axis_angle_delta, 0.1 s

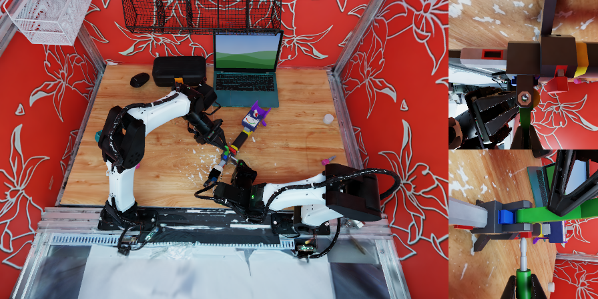R 189 -90 89, 93 5 -37, 37 -27 89, 12. L 237 -31 125, -45 -65 -61, 83 -55 -2, 8. Camera -154 -33 869, 46 0 -89, 2 -100 1

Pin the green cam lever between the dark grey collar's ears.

right position: 0.0 0.4 0.1; rotation: 0.37 -0.13 0.92 0.9; gripper: 0.7
left gripper: 0.3
